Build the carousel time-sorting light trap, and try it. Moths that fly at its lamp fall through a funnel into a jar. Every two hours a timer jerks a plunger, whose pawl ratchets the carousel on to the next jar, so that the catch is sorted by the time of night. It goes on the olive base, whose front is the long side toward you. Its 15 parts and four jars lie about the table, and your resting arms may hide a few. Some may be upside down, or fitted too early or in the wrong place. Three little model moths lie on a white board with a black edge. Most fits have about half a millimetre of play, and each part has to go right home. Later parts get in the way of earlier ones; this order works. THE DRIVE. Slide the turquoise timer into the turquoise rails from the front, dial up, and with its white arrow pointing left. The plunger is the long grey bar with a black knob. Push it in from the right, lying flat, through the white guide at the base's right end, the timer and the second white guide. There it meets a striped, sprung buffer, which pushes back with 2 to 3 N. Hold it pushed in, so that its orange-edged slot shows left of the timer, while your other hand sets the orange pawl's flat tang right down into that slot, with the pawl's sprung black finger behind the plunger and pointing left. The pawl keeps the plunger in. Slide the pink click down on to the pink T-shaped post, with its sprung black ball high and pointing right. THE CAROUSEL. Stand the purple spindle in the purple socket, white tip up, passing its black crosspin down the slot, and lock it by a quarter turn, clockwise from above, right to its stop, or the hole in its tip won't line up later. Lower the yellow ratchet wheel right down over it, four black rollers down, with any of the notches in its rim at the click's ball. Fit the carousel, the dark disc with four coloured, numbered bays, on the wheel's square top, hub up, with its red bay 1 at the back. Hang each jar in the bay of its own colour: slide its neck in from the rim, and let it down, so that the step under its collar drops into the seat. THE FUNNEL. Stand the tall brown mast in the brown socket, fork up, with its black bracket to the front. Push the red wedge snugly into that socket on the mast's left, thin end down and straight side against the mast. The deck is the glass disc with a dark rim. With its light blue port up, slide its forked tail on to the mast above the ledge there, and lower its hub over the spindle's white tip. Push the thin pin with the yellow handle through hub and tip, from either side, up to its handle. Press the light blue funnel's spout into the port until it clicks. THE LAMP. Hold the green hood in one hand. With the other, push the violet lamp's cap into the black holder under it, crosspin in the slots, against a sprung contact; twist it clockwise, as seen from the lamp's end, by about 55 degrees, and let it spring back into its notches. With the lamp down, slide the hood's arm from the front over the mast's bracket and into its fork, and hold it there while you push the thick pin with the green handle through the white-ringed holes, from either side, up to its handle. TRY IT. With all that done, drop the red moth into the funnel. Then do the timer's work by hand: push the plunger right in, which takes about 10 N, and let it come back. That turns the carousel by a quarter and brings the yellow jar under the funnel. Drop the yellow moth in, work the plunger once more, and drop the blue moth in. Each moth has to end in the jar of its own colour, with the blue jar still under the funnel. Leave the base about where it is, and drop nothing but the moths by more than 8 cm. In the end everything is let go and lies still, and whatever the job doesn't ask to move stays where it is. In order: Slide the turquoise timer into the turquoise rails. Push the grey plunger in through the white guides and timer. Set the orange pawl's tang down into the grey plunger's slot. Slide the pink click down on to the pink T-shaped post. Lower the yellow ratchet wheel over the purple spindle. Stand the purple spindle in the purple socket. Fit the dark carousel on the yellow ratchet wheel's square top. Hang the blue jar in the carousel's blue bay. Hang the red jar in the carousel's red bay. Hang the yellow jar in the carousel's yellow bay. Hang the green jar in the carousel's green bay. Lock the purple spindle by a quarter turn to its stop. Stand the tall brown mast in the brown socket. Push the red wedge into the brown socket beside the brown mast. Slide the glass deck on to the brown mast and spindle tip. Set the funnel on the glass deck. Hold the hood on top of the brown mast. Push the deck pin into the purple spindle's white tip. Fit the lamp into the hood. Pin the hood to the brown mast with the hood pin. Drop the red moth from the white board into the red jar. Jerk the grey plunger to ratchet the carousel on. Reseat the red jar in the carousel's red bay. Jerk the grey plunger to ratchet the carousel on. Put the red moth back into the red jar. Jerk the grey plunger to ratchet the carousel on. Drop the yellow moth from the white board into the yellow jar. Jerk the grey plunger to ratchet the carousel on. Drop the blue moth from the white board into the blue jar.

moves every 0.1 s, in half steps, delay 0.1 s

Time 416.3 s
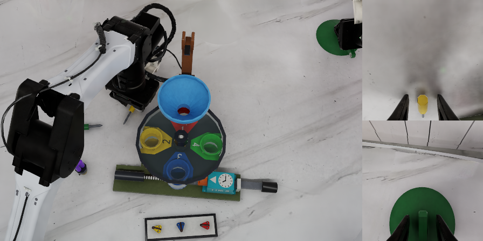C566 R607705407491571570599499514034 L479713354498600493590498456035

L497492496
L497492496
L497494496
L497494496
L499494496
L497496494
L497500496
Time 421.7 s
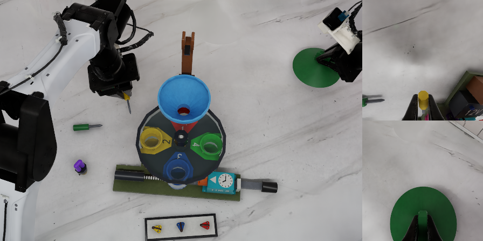C566 R585697375446575540560501580010 L476701357521598498594480529011

R431480423509438509491 L498480516507440489490
R426484420507436509491 L496482513505438491490
R424488420505436509491 L495486509503438495490
R424492420504438512491 L493486507502438498490
R438504432502450512491 L492490501500440502490
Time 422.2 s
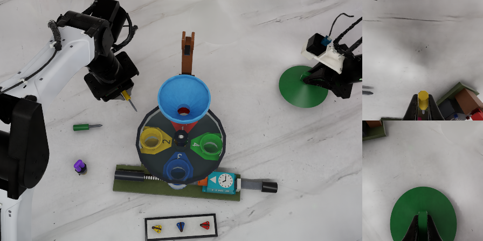C566 R575699363436575520528498596010 L475702357522597503578480559011

R452516446500462512491 L494492497499440506490
R469524464498478512491 L495494495497442508490
R479530479496488513491 L495494491495442511490
R482516486496492513491 L496496486493442511490
R483502496500496512491 L491500481492442513490
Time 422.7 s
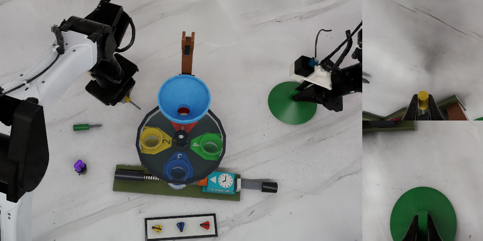C566 R571704356433573511514498599010 L475704357516599505556487582011

R487500496499496508491 L489506477490442514490
R487500496497498508491 L488510473488442514490
R489500495497498506491 L486518474488450514490
R489500495497498506491 L486524476490460512490
R489500495497498506491 L487528478490468512490
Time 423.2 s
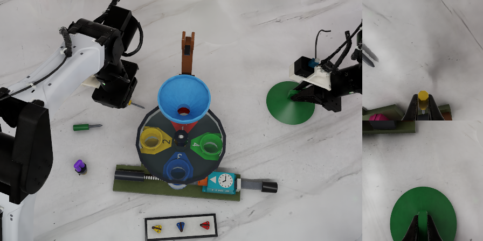C566 R571705356432572511513498599010 L474705355509600504529494595011

R491500495497498506491 L487526482491478509490
R493500495 L490526485493486507490
R495500497 L492532485495492507490
R497498496 L492538485495494507490
L492540489495496505490
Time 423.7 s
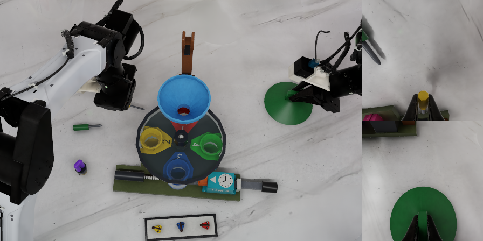C566 R570705356430570510513499599010 L473707354507600502522497598011

L495536493497496505490
L495530495
L493524493
L493520493
L493520493
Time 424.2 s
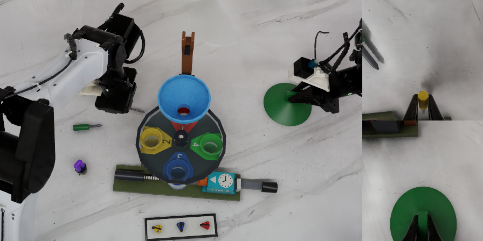C566 R569705356429570509512500599010 L473709354507600502521497598011

L493520493
L493520493
L493518493
R503498504 L495512495
R503498504 L498504498
